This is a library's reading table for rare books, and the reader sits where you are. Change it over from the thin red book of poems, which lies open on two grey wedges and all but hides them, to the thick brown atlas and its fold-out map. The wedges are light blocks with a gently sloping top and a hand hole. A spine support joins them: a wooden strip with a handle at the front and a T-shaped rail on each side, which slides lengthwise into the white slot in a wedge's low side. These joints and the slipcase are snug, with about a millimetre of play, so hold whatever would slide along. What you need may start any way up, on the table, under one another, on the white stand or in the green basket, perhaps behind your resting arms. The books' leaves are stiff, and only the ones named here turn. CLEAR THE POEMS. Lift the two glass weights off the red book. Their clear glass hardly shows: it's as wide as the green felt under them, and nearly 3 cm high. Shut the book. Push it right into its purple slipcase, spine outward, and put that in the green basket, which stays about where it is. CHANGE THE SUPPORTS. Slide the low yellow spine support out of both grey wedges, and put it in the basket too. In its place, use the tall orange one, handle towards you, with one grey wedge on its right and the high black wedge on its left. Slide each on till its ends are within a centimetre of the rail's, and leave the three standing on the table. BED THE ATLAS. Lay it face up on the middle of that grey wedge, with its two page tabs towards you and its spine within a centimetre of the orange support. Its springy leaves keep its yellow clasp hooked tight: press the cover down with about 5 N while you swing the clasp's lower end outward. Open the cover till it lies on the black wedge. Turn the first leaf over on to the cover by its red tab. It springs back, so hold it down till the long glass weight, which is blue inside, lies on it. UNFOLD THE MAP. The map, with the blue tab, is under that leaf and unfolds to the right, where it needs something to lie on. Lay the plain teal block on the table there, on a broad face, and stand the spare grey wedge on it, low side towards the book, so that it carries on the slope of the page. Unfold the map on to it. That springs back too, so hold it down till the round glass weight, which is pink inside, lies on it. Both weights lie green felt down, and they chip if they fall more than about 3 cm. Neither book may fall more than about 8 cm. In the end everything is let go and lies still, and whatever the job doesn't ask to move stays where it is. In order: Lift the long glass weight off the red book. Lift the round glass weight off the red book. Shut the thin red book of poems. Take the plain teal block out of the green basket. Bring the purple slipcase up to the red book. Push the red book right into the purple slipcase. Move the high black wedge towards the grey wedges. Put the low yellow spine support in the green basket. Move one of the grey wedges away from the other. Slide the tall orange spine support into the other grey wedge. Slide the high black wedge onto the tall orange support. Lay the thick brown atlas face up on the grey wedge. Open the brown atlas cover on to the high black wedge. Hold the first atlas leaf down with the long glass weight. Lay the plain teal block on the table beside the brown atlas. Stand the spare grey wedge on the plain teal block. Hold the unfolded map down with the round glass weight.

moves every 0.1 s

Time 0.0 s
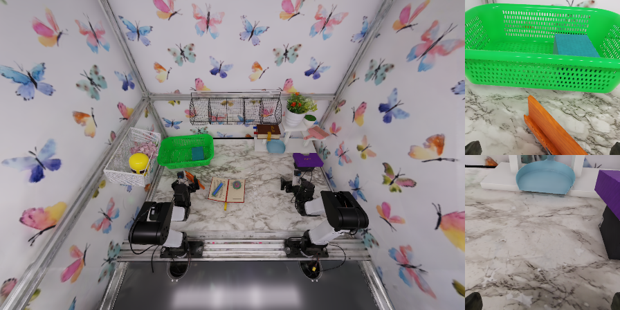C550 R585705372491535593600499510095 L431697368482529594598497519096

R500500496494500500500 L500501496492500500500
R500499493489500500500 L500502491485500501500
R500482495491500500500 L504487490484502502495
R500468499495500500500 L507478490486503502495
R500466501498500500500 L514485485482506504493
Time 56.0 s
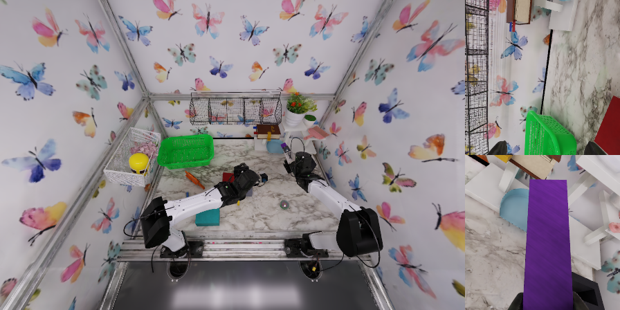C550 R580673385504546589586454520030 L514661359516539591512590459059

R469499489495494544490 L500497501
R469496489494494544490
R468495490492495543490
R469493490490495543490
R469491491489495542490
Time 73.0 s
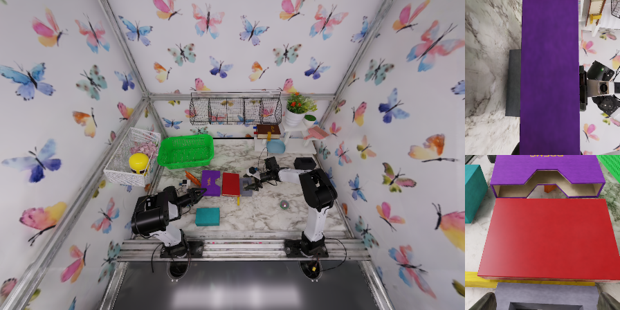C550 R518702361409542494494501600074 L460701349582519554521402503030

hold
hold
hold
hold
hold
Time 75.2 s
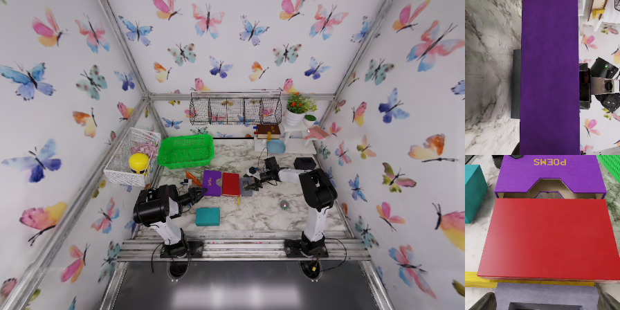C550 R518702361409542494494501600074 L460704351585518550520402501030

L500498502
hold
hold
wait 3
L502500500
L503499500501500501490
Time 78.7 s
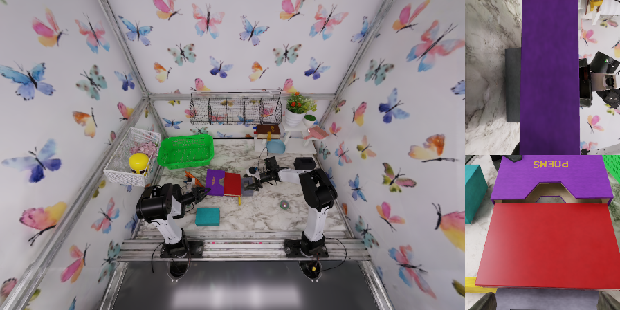C550 R518702361409542494494501600074 L465703352586517549522402497030

L490503496494500498490
L492494499
L493486504510501502490
L494482507514500503490
L496480509516500503490
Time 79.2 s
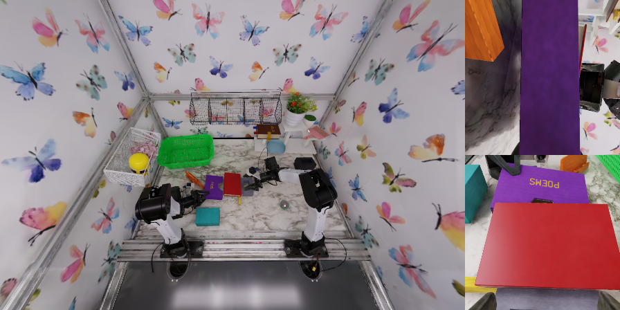C550 R518702361409542494494501600074 L463710349584525548520403516030

L498479509517500503490
L501479510515501502490
L503480509514503501490
L502480509513503501490
L501480508513503500490
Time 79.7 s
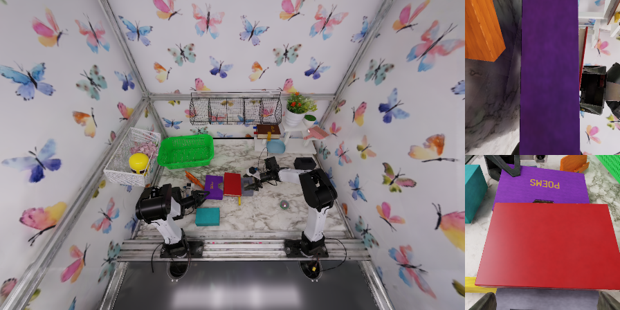C550 R518702361409542494494501600074 L463710349583526550521404516030

L500480508513503500490
L500480508514503500490
L500480508514503501490
L500480508514503501490
L500481507513503500490
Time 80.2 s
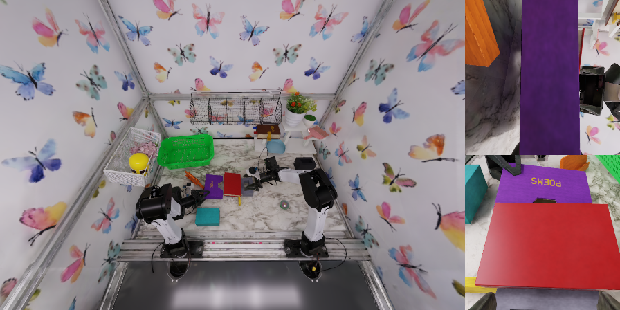C550 R518702361409542494494501600074 L463710350583525550521403514030

L500482506512503500490
L500485505510503500490
L500490504507502500490
L500494503504501501490
L499497501
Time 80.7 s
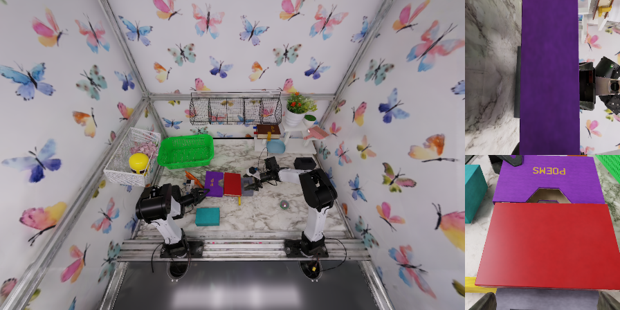C550 R518702361409542494494501600074 L463706351584520550521402504030

hold
hold
L500504499
L500503499
L500502500
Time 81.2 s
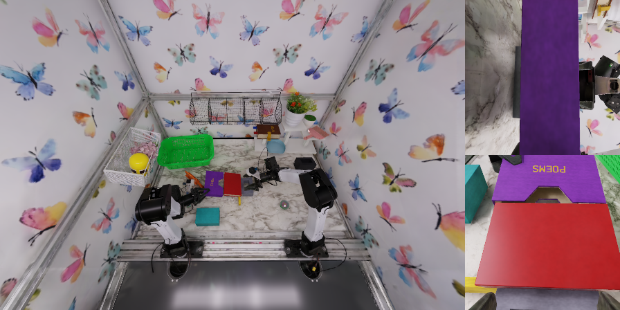C550 R518702361409542494494501600074 L464705351585520550521402503030

hold
hold
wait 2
L499498503501500500490
L499495505503500500490
L500494504503500500490
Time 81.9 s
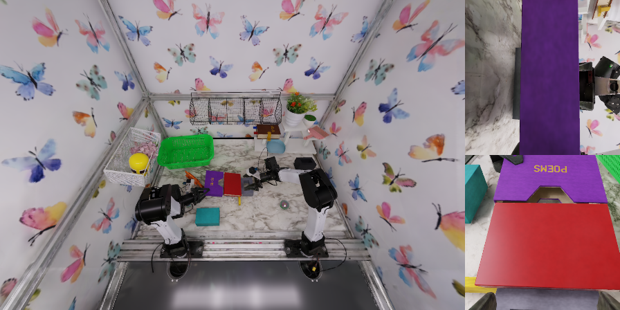C550 R518702361409542494494501600074 L463705352585520550522402503030

L500495502
L500496501
L500497501
L500497501
L500498501
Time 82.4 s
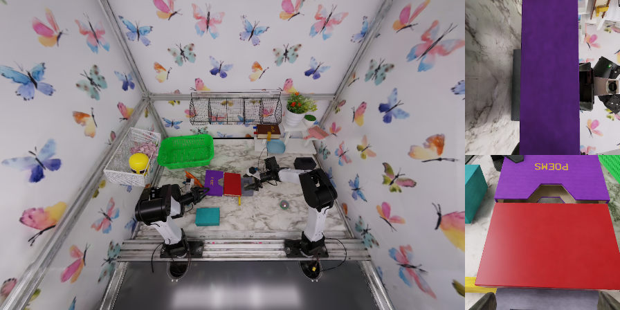C550 R518702361409542494494501600074 L463704352584520550522402502030

L500498501
hold
hold
hold
hold
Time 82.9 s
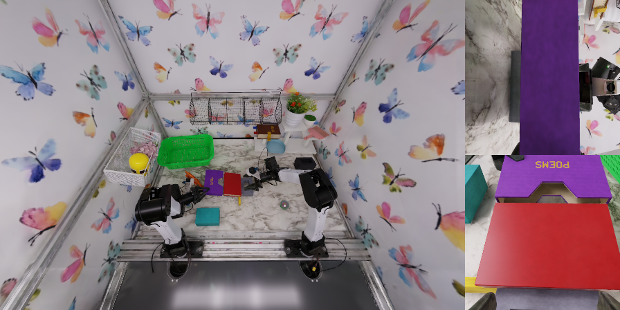C550 R518702361409542494494501600074 L463704352584519550521402501030

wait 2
L500501498500501500490
L500501498501502500490
L501501498
L502501497
L501501498
L501501498
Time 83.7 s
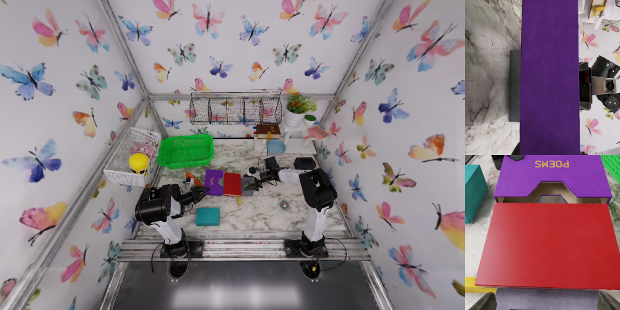C550 R518702361409542494494501600074 L463703352585519550521402500030

L501502498
L501502498
L501502498
L500502499
L500502499
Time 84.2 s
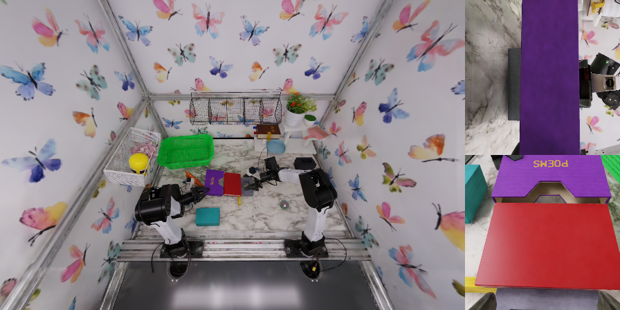C550 R518702361409542494494501600074 L464703352585518549522402499030

L500502500
hold
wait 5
L500500501
L501500502500499500490
L503500502
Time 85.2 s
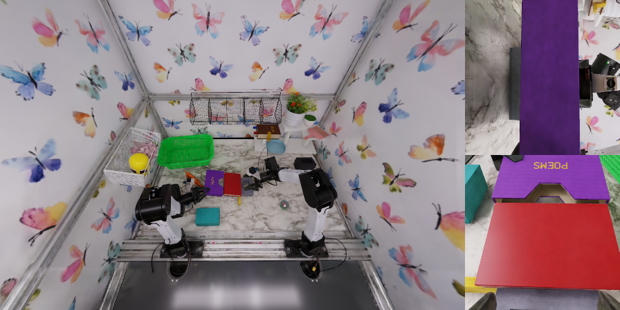C550 R518702361409542494494501600074 L464704352586519548521402500030

L504500502
L505500502
L506500502
L506502501
L506503499499498500490
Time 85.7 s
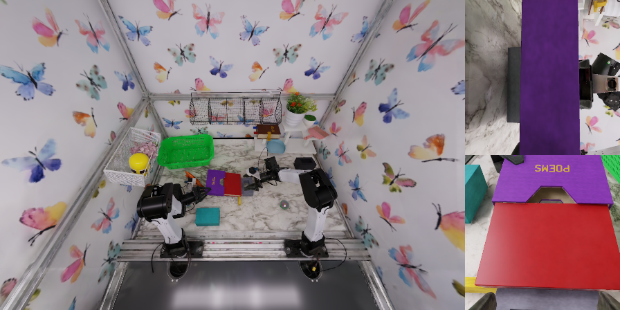C550 R518702361409542494494501600074 L466704352586518548521402500030

L504503499
L502501499
hold
hold
hold
